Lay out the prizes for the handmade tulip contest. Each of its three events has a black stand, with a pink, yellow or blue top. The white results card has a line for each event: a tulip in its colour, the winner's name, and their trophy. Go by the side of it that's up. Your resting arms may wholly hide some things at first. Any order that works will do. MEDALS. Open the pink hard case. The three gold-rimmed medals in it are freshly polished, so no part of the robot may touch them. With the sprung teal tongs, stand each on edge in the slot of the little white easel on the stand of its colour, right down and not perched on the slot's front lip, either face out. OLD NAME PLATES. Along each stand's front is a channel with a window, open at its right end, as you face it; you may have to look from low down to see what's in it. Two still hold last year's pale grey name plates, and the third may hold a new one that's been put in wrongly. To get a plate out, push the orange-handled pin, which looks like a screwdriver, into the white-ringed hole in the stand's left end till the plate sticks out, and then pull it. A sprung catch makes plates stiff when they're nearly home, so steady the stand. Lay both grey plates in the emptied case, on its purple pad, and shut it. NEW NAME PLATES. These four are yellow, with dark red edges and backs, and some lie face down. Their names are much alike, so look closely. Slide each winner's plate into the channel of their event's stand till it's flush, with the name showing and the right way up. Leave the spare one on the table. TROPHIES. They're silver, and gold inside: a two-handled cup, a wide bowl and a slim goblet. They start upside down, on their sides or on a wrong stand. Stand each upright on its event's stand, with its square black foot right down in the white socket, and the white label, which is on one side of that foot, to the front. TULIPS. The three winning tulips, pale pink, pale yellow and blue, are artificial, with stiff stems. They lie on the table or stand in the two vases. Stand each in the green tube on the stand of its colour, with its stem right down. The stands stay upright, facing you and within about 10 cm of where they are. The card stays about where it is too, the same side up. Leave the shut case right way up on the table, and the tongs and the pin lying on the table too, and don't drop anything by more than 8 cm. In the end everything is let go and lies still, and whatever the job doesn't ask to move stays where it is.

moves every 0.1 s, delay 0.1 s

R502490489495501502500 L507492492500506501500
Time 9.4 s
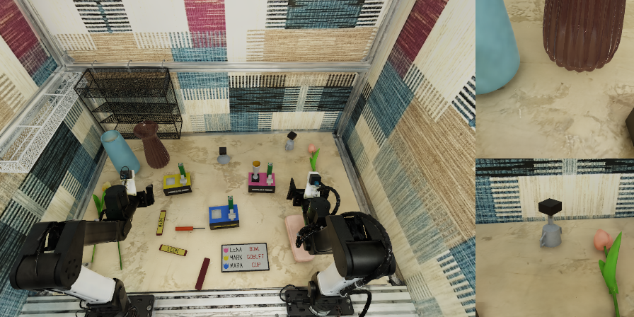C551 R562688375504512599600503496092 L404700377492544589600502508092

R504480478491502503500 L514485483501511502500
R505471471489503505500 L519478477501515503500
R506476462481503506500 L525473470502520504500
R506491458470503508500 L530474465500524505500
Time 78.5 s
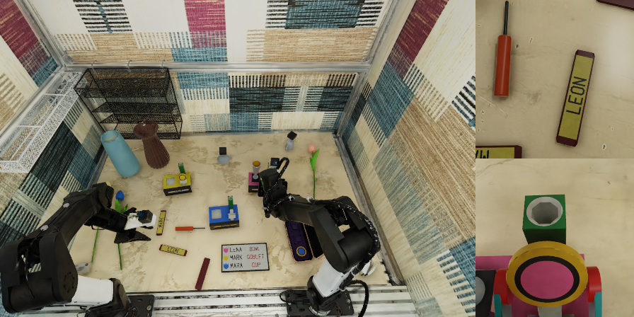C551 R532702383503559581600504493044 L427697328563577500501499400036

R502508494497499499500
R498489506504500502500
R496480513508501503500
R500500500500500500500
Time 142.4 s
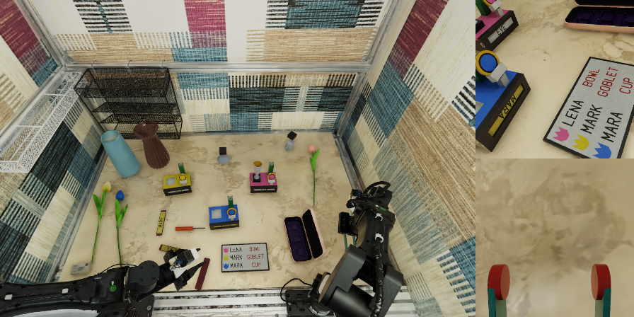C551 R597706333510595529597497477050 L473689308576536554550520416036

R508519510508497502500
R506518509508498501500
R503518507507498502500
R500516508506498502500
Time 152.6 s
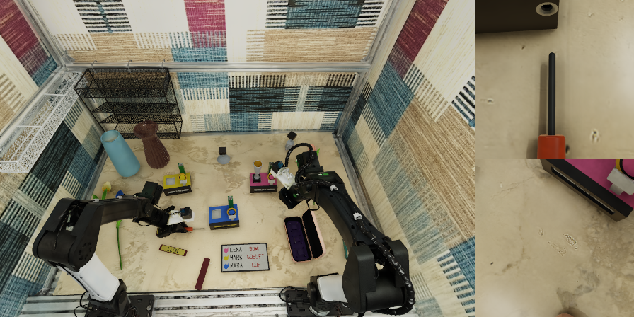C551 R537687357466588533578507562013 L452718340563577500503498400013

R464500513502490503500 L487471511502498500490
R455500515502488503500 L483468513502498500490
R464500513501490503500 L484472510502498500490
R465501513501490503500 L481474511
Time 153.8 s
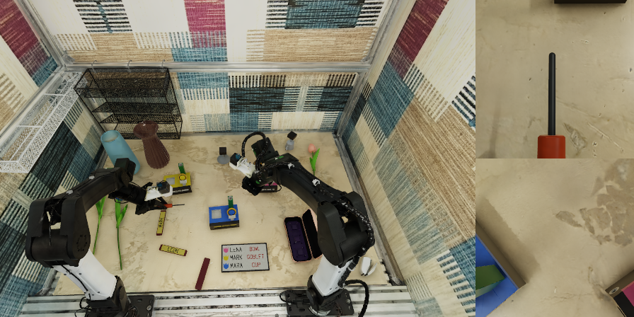C551 R504689369454585525555506583013 L432701356561579507511501401013

R462509509501486503500 L478490509498501498490
R454511512502483504500 L471490516499500498490
R462510507501486503500 L477491512
R463512505501485503500 L477494511499500498490
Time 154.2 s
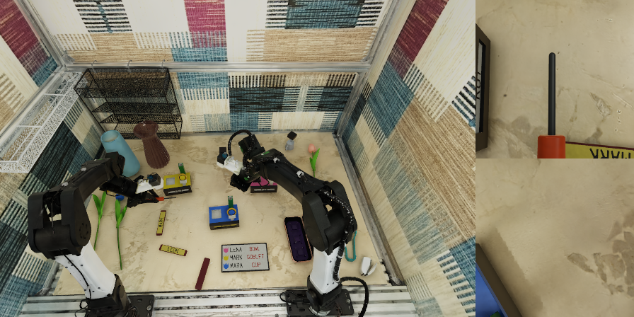C551 R492692374449584520544505590013 L423699363561579509513501401013

R462513506501484503500 L477498511
R455515509501482504500 L471501516499499497490
R465516503499485503500 L477501511
R466520501499484502500 L480507508
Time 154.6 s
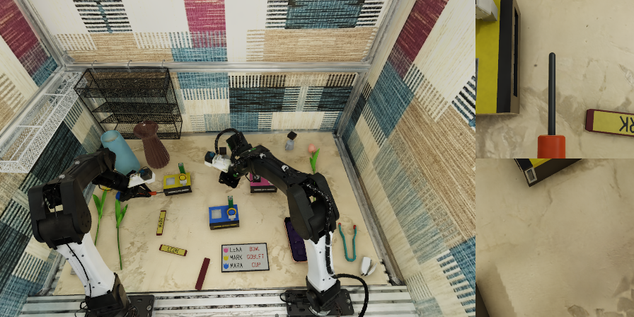C551 R482694378445582517533503594013 L415700368561579509514500401013

R466521501499482502500 L482513509500500498490
R459524504500480502500 L478519514
R460531500499478502500 L478528513500498498490
R466534495498478501500 L481530513
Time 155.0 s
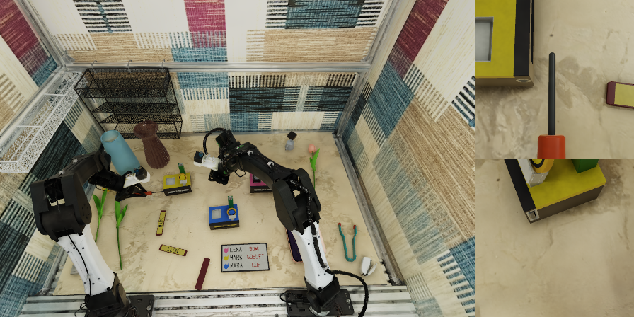C551 R471698384441580512520500598013 L409706371562578508516498401013

R473532493497480501500 L486529511
R480526492497483500500 L490521510503499499490
R484524491497485501500 L493510508504500500490
R487523489496486500500 L495501506504500500490
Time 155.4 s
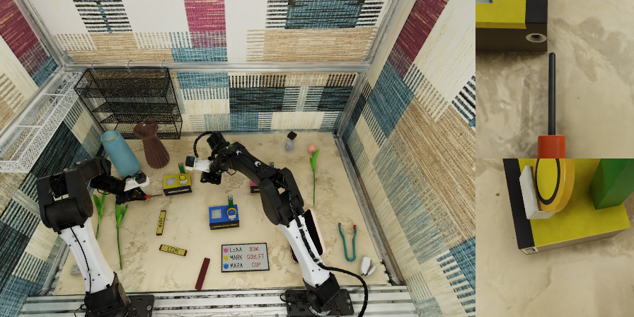C551 R463705386440580505504497600013 L405716373562578508517497402013

R489524488496487500500 L497498504
R490525487495488500500 L497497502
R492524486495489500500 L497497501
R492522486495490500500 L498497501
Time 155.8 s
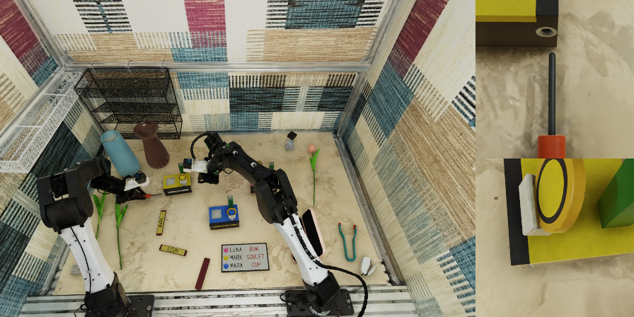C551 R460708387439579500496496600013 L405716374562578510517499401013

R493520487495490500500 L499498501
R492519487495491500500 L500498501
R493520487495491500500 L501498501
R496519485494493500500
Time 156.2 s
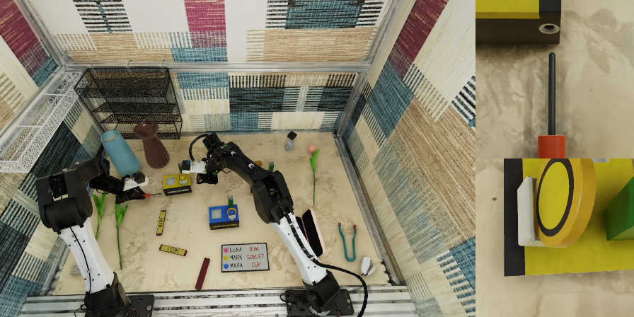C551 R458710388438579498490495599013 L404716375562578511517500401013

R497517485494494499500
R498515485494495499500 L501501498
R498514486494496500500 L501501498
R498515486494496500500 L501501498
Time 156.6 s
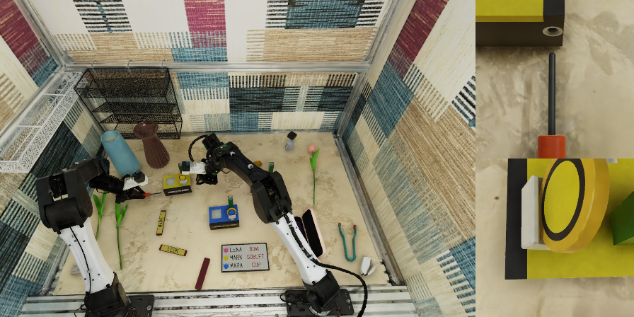C551 R458711388439579497488495599013 L404716375562578511517501401013

R498515486494496500500 L501501498
R499515487494497499500
R500514490495498498500
R501508494497499499500
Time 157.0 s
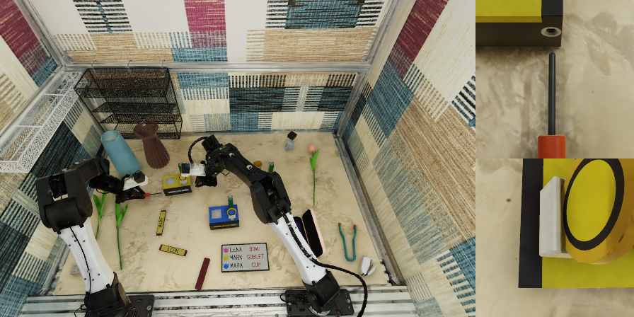C551 R457714385439578492485498599013 L404716375562578511517500401013

R501501498
R500496501
R500496502
R500495502
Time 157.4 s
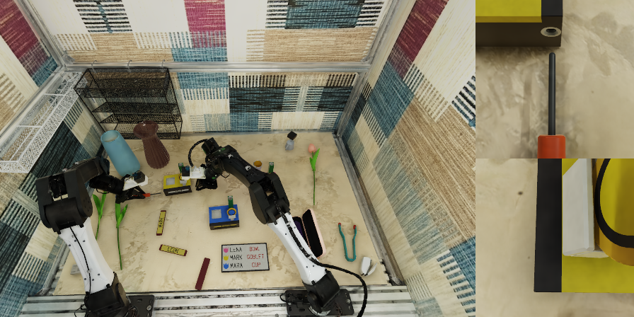C551 R457716384439579489484501599013 L404716375562578511517500401013

R500495502
R500496502
R500495503
R499494503
R499494503
R499494503
R496495502 L503500500
R494495501 L505499501
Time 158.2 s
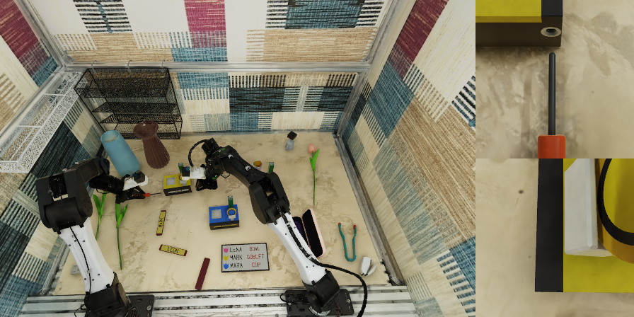C551 R457716384439579489484501599013 L404716375562578511517500401013

R493495501 L506499502
R490495500 L506498502
R488496499 L506498502
R489500498 L506498503
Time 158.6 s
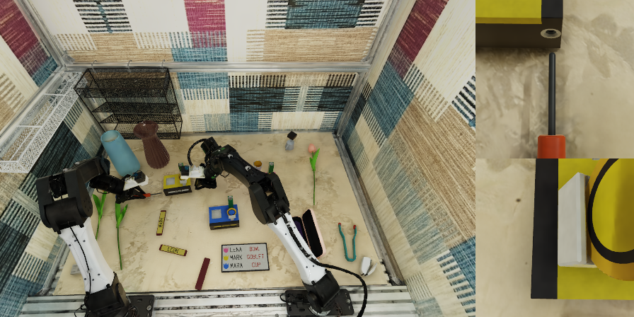C551 R456714384438578490484499599013 L405716375562578510517499402013

R493505497 L504497503
R498511497497501497500 L503497503
R501516497496501496500 L502497503
R501516497496501496500 L502497503
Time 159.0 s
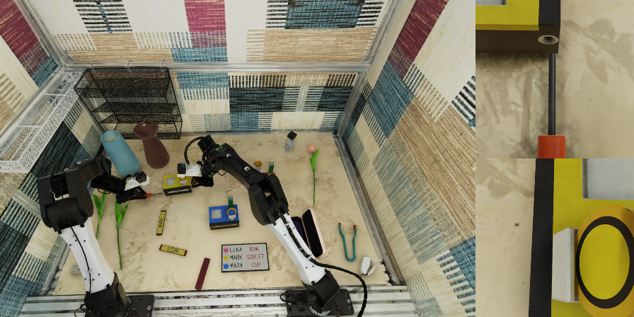C551 R453711384437577492483496599013 L406716375562577510518498402013

R502518496496501496500 L501497503
R503518495496501496500 L501497503
R502512496497500497500 L500497504
R501506498 L500497503
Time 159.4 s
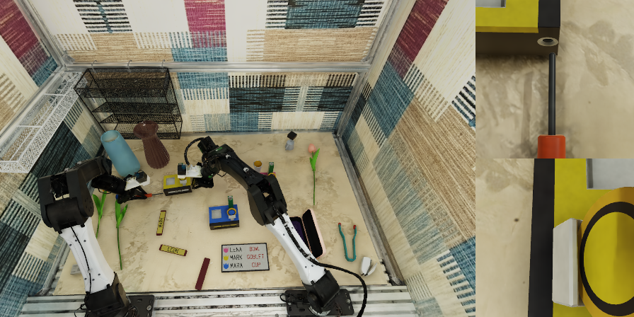C551 R453714384438578490484500599013 L406716375562578510517498402013

R500502500 L500497503
R500498502 L500497502
R499496502 L500497501
R499497502 L500497501
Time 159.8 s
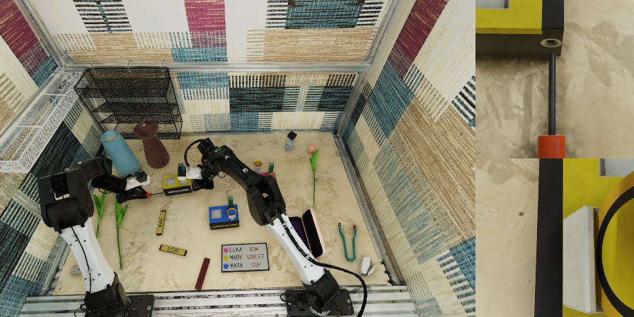C551 R453716383439579488484502599013 L406716375562578510518499402013

R500498502 L500497501
R500498502 L500497501
R500498501 L500497500
L500497500
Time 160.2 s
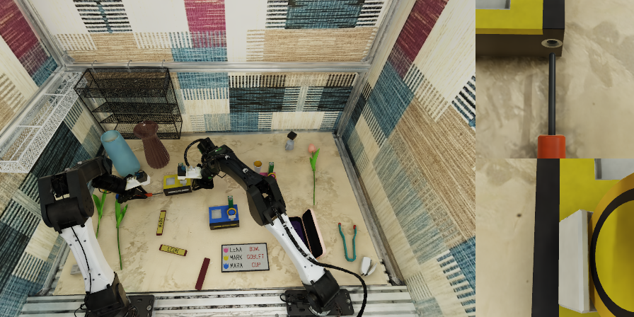C551 R453715383439579489484501599013 L406716375562578510518499402013

L499498500
hold
hold
hold
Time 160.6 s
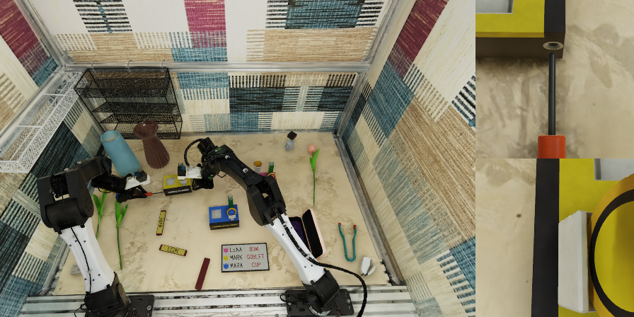C551 R453715383439579489484501599013 L406715375562578511518500402013

R499499500 L503500500
L506500500
L509500501
L510499502
L511499504
L513499504
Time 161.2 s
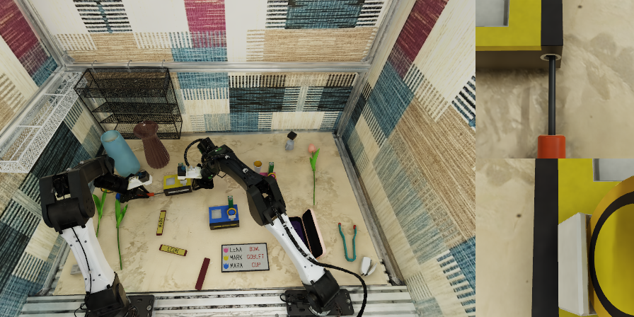C551 R453715383439579489484501599013 L409715375562578510517499401013

L514499504
L514500505501500499490
L515499505
R498499500 L516500505
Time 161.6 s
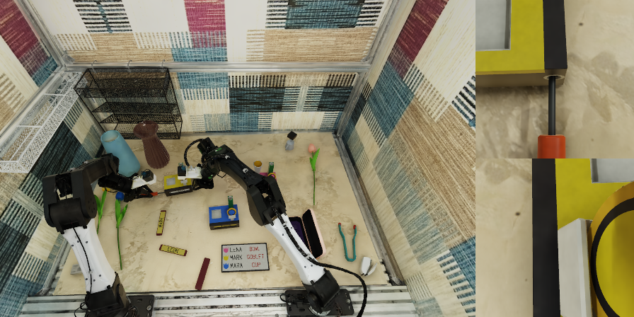C551 R453715384440579489484501599013 L412715376562578510517499401013

R498499500 L513499504
R498499500 L508499503
R499502499500500500487 L501499503
R499503498500500500487 L500499502
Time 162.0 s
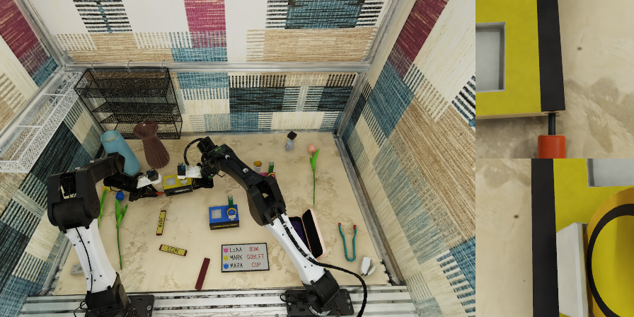C551 R453714384439579490484500599008 L417715377563577510516500401013

R499503499
R499503499
R499503499
R499503499
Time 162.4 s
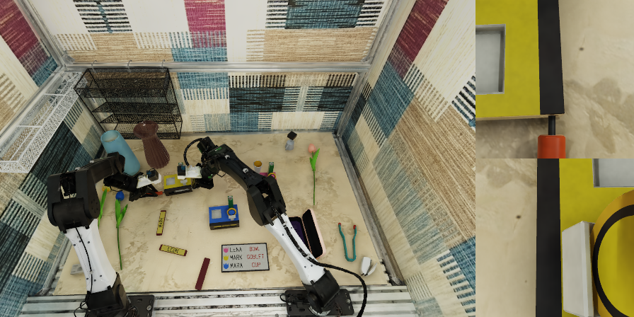C551 R453714384439579490483500599003 L417715377563577510515500401013

R499504500 L496499500
R499505499 L491499499
R499505500 L485499498
R500505500 L480499496
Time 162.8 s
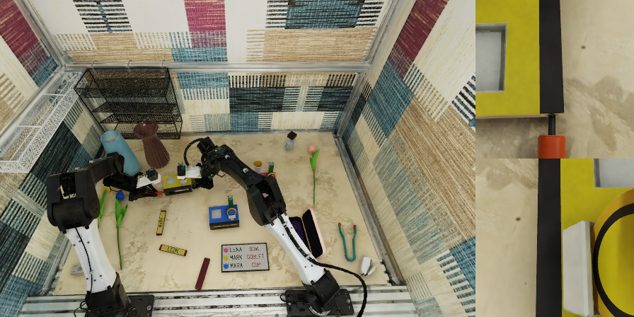C551 R452714384438578490484500599003 L415715377563577511517500401013

R502505499 L479500495
R503505499 L481500496
R504505499 L484501496
R506505499499500497497 L489502497
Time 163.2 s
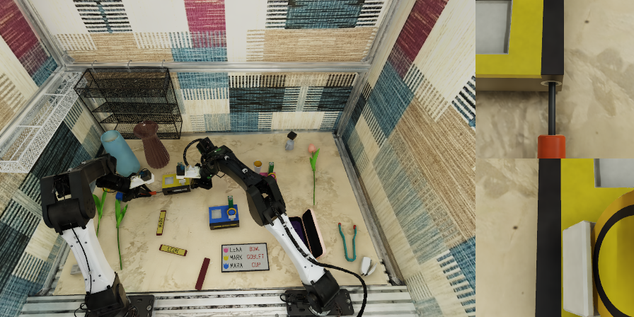C551 R451714384437577490484499599003 L410714376563577513519501402013

R507504499499501496497 L490503497
R509504500499501496497 L489504498
R508504501499501496497 L487504498
R508503501499501497497 L485504498
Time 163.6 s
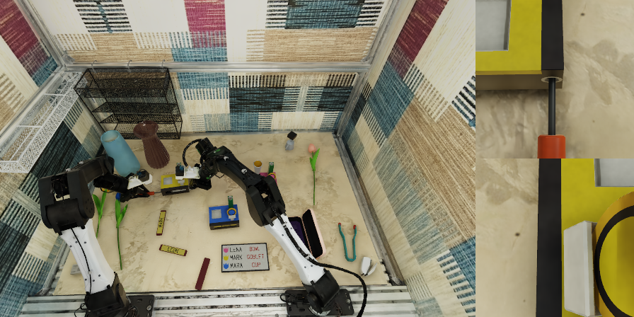C551 R450714383436576490483499599003 L408714376563577512517501402013

R507503500499501497497 L486504498
R505503500 L489503499
R505503499 L493503499
R504503499 L495504499
